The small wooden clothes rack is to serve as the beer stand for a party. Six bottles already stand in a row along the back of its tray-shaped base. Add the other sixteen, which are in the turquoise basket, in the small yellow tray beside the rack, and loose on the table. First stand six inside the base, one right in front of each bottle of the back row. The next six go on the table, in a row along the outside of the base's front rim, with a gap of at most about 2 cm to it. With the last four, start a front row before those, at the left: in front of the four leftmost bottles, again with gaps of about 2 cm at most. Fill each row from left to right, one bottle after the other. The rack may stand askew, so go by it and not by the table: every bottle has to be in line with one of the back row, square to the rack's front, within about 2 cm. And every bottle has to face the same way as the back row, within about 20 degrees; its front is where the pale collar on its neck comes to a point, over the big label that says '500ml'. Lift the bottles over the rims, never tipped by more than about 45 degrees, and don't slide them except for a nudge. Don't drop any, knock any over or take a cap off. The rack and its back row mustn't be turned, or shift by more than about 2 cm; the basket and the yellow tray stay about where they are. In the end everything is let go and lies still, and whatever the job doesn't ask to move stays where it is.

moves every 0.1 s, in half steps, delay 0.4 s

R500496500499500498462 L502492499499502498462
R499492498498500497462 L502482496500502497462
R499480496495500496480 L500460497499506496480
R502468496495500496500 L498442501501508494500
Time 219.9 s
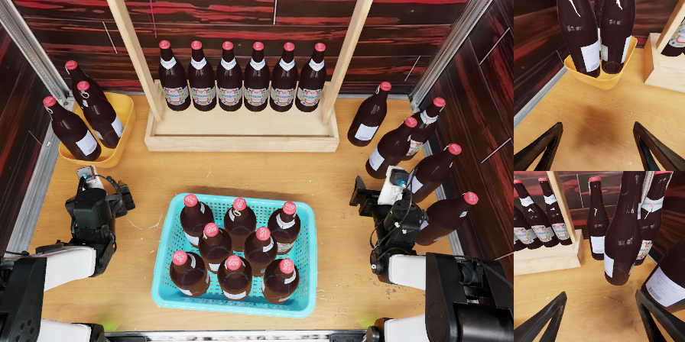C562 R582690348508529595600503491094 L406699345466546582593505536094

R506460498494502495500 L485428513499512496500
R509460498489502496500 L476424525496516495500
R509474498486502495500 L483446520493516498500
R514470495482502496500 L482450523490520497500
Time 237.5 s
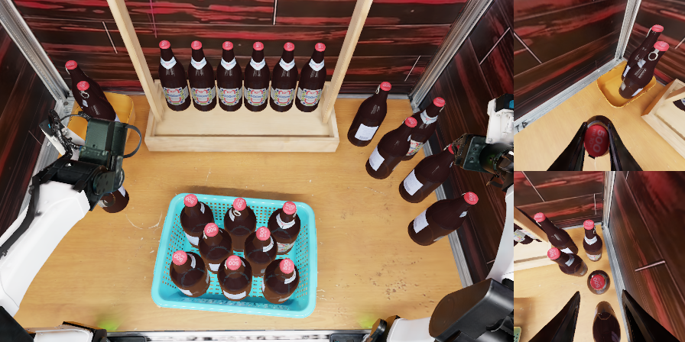C562 R618650348511572569599499485057 L405663345436556552563500578028

L502506499498502501528
L503506498497502500525
L508526487486506495500
L511536484481508494500
L511536484480508493500
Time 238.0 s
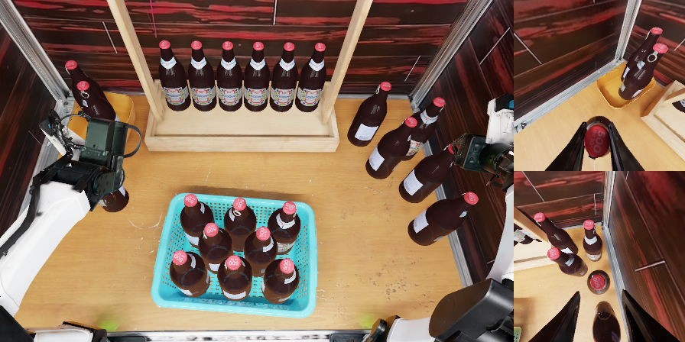C562 R618650348511572569599499485057 L404661346434553553562498578043

L511534484481508494500
L513518483484506495500
L514498482489504498500
L519472481494502499500
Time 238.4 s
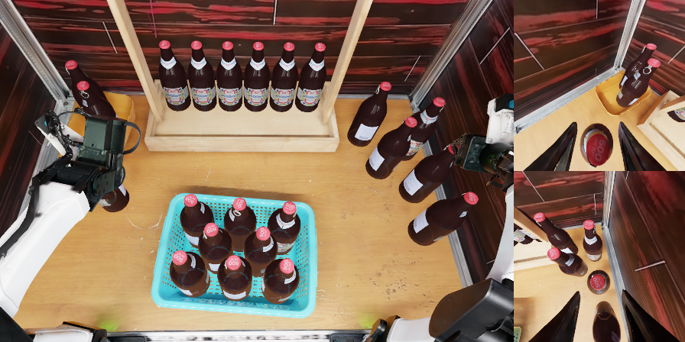C562 R618650348511572569599499485057 L404659347433550555561495579056

L521448482
L520434483
L516436478503494500500
L508450477501498502500
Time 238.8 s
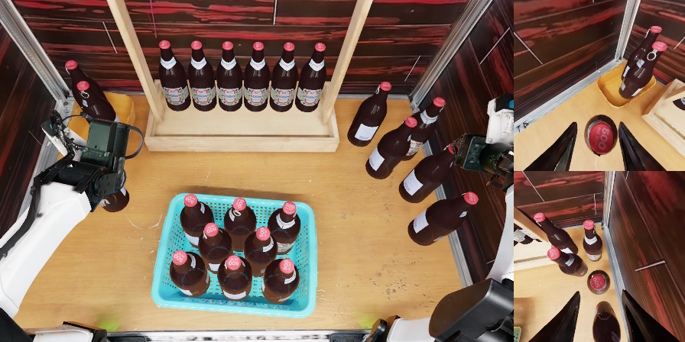C562 R618650348511572569599499485057 L406662345436556552564501577056

L503462478501502504500
L497476482502512509500
L496482491504520509500
L495490496506532511500
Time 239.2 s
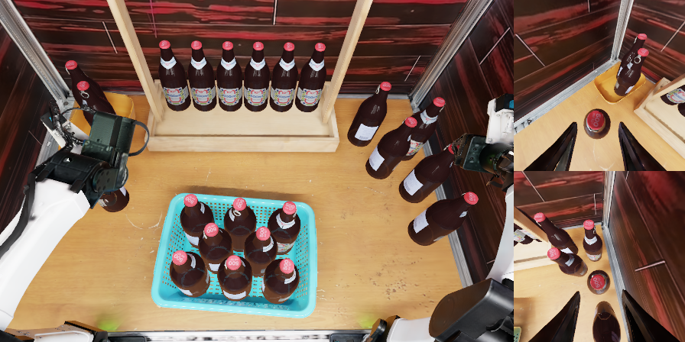C562 R618650348511572569599499485057 L411654343438557554565499576056

L499490506508542511500
L500488513510550510500
L500484520514554509500
L503484525517558510500
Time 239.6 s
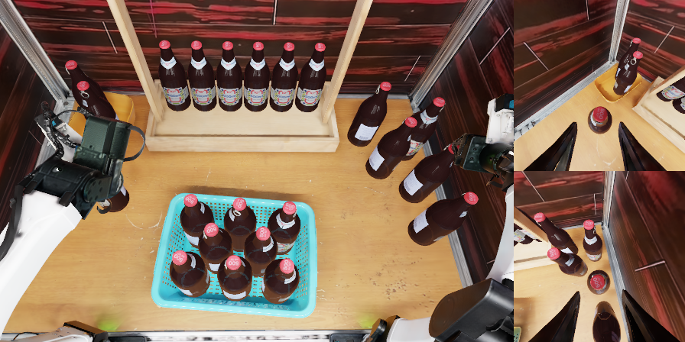C562 R618650348511572569599499485057 L411651340440555559570500571056

L506486525517560510500
L509484526519562509500
L512480526520564507500
L513480525520566507500
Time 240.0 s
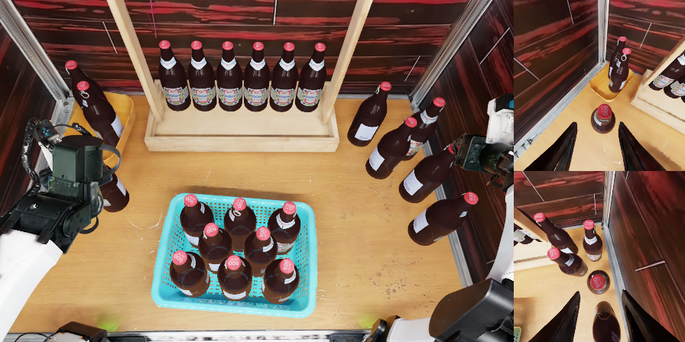C562 R618650348511572569599499485057 L410651337450552570582501558056

L517480523522568506500
L518480521522568506500
L520480517525570507500
L523478515526572505500
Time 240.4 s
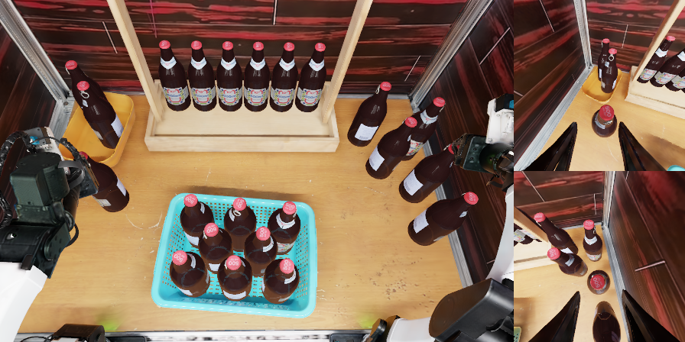C562 R618650348511572569599499485057 L407653337470547583594500533056

L524480512526572505500
L524480512525572504500
L523484511524572502500
L522486506524566502500
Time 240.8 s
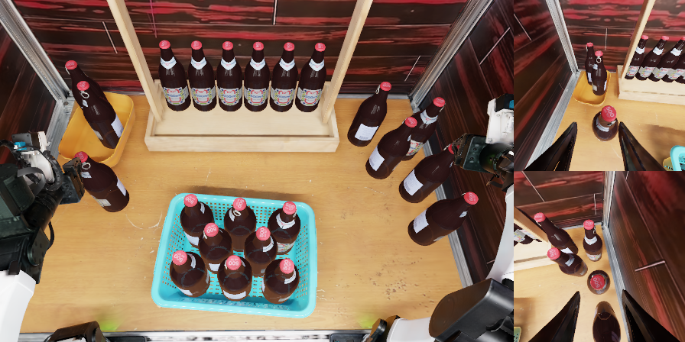C562 R618650348511572569599499485057 L405653338489543590599499512056

L521480502524562502500
L521470502525554504500
L514466502525548504500
L511466502522538503500
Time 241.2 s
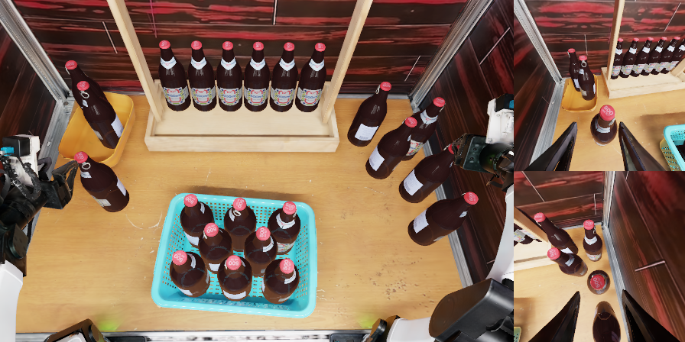C562 R618650348511572569599499485057 L404655338518537591598497482056

L508472501518530504500
L508476501515522504500
L506480501512514503500
L501484502508510501500
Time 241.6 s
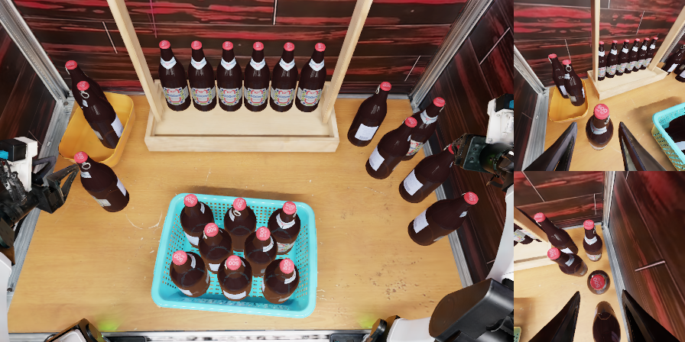C562 R618650348511572569599499485057 L405655338538531587592497461056

L500486503507508502500
L498486504507506502500
L498488504506504501500
L498492501
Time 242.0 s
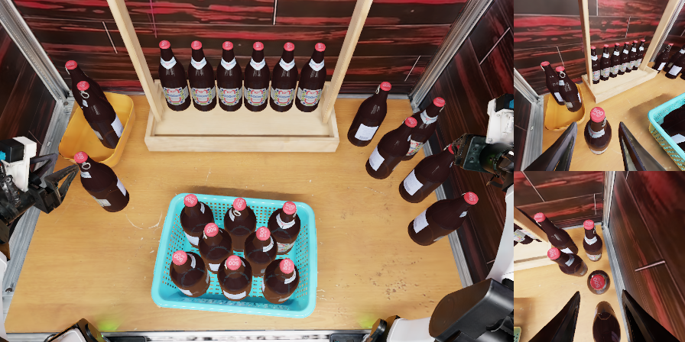C562 R618650348511572569599499485057 L407653338545528585589499454056

L497494502
L497494502
L500496503
hold
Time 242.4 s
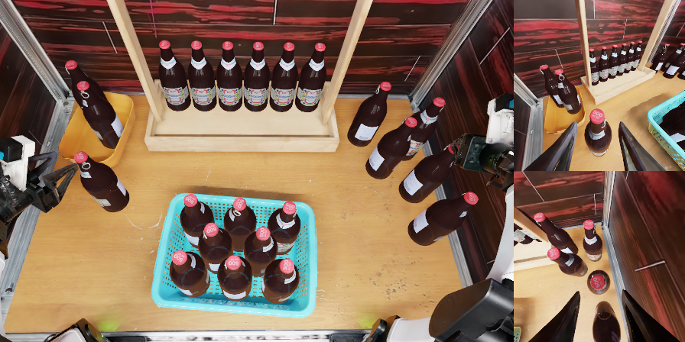C562 R618650348511572569599499485057 L407652338547526584587500451056

hold
hold
hold
hold
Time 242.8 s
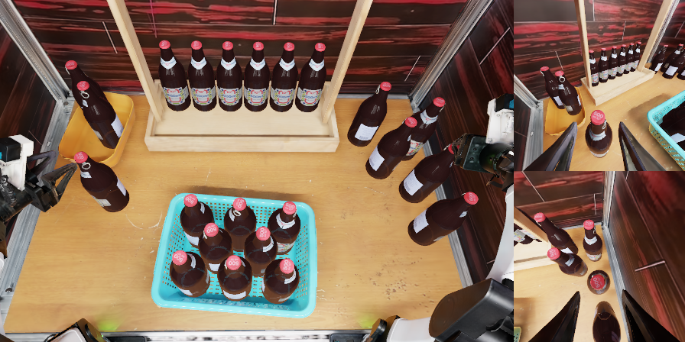C562 R618650348511572569599499485057 L407651338547525585587501451056

L503508508
L507514517
L511526524
L513540530
L511552529
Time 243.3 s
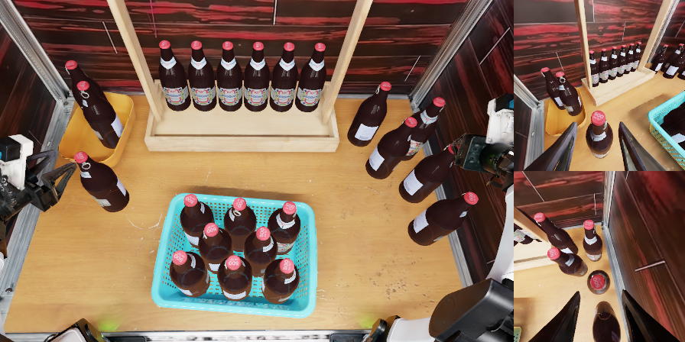C562 R618650348511572569599499485057 L406651338547525585587502451056

L509554528496494498500
L506548525499494498500
L505540524
L501530519499494498492
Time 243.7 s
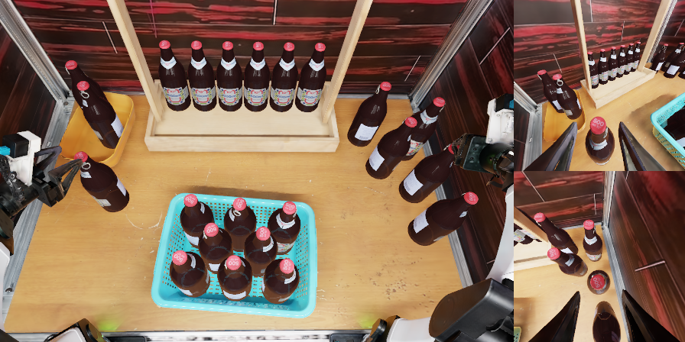C562 R618650348511572569599499485057 L409653342548524584586503450056

L502524513499496498493
L500520507497496500482
L500520503496496498485
L500520500496496498492
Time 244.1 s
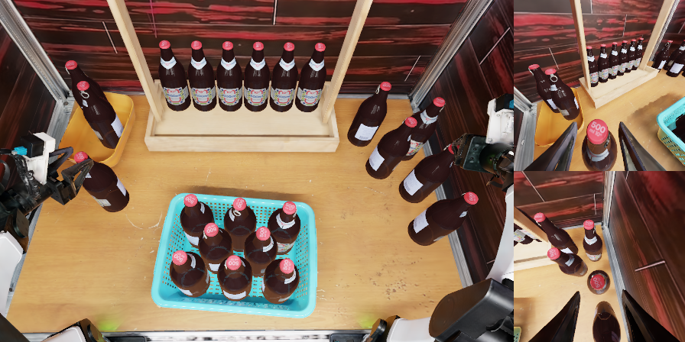C562 R618650348511572569599499485057 L410659345548524584586502450054

L500520500493496498500
L500520500493496498500
L500520500493496498500
L499520498493496498486
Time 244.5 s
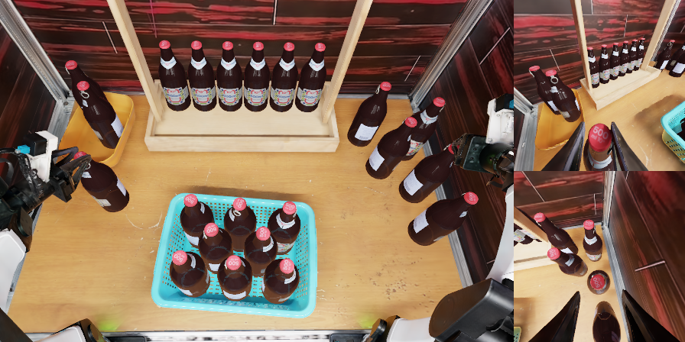C562 R618650348511572569599499485057 L411659347548523585587504450035

L499516498496498498486
L497508500497498500492
L497508500497498500492
L497508500497498500492
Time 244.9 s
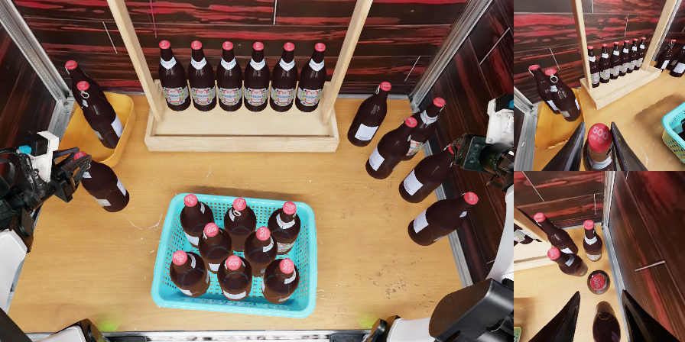C562 R618650348511572569599499485057 L411660347547524585587503451032

L498490501504502502472
L501472504514504505490
L501472504514504505490
L501472504512502506490
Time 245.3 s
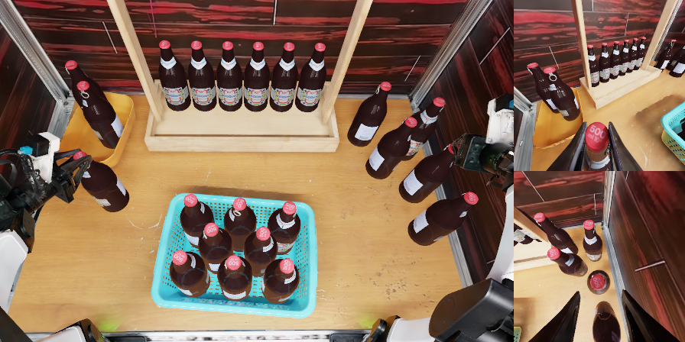C562 R618650348511572569599499485057 L411661347547524585587502451029

L501472504512502506490
L501472504512502506490
L501472504512502506490
L501472504512502506490
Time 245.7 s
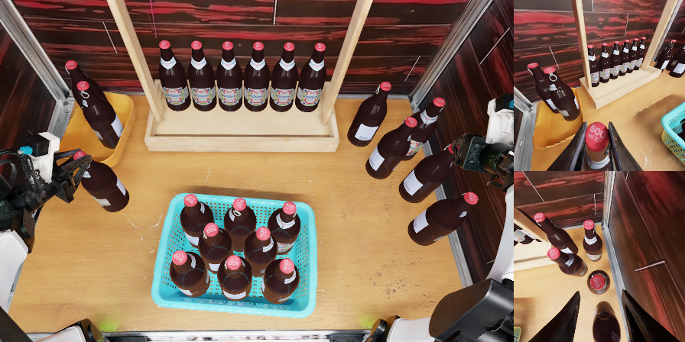C562 R618650348511572569599499485057 L411661347547524585587502451029

L501474504512502506490
L498474504512502506490
L498474504512502506490
L501474504512502506490
L501474504511502504490
L501474504511502504490
L501458504508494504490
L505442506507486502490
L509442506503484500490
L514440505502486499490
L515440504503490498490
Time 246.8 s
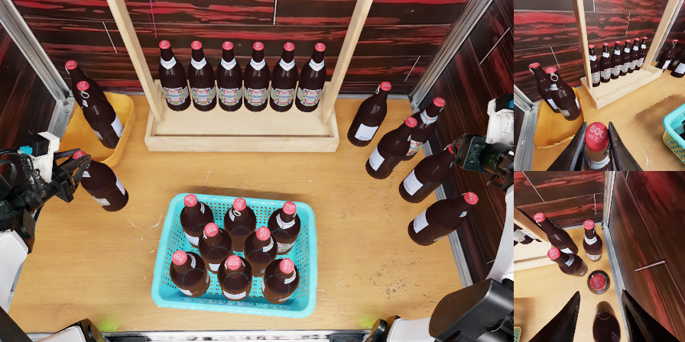C562 R618650348511572569599499485057 L410661347546524585588503452029

L514440505506492498490
L508438504510494500490
L502438503513498500490
L502438503513500500490
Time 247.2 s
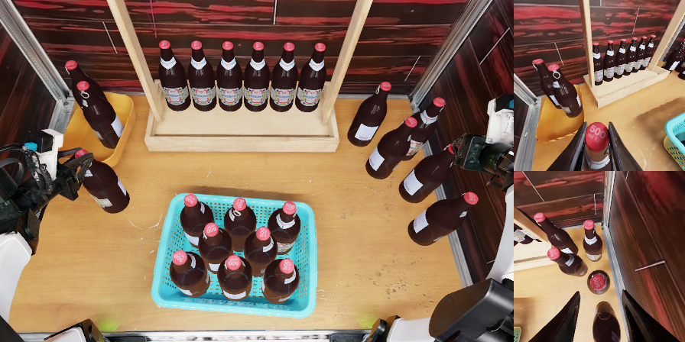C562 R618650348511572569599499485057 L412661348540528587591501458029

L502438503514500502490
L502438503514502502490
L502440503514502502490
L504448505515502504490
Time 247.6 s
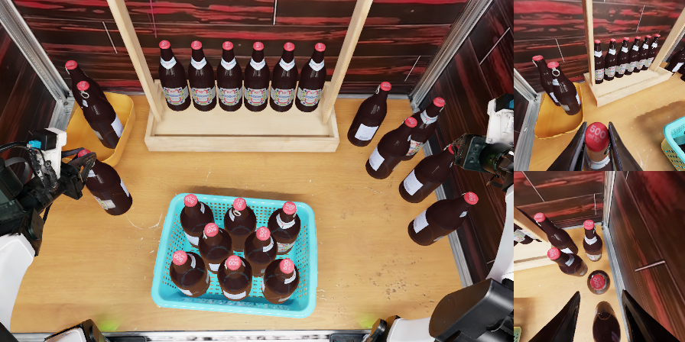C562 R618650348511572569599499485057 L413661348537530588592499461029

L504464502512504503490
L504486502507504502490
L504498502
hold
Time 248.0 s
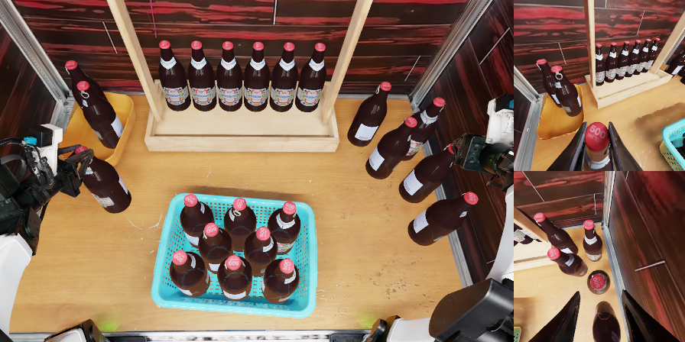C562 R618650348511572569599499485057 L412658348537529589593498462029

hold
hold
hold
hold
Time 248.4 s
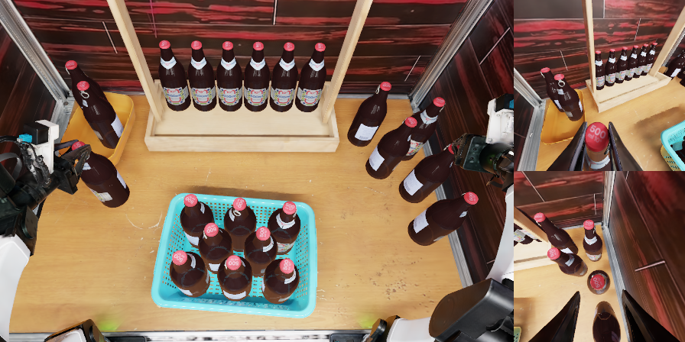C562 R618650348511572569599499485057 L413653348537525589592501462029

L500504503
L498506501
L498506501
L498506501
